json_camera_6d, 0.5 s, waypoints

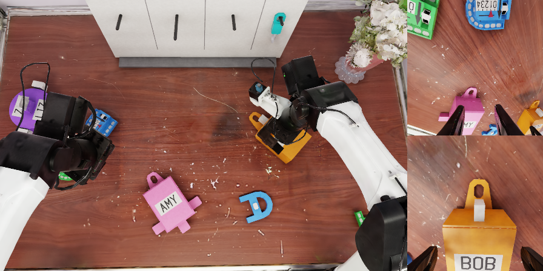R 185 -24 821, -13 15 98, 67 -72 20, 95. L -217 43 727, 17 6 98, 53 -85 -4, 35. Camera 859, 1 -24 -97
{"right": {"position": [0.185, -0.024, 0.821], "rotation": [-0.732, -0.681, 0.004, 0.668, -0.718, 0.195], "gripper": 0.095}, "left": {"position": [-0.217, 0.043, 0.727], "rotation": [-0.830, -0.530, 0.174, 0.532, -0.846, -0.039], "gripper": 0.035}}

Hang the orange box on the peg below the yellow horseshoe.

{"right": {"position": [0.183, -0.020, 0.843], "rotation": [-0.735, -0.678, 0.007, 0.666, -0.721, 0.192], "gripper": 0.096}, "left": {"position": [-0.217, 0.043, 0.727], "rotation": [-0.838, -0.519, 0.170, 0.520, -0.853, -0.041], "gripper": 0.036}}
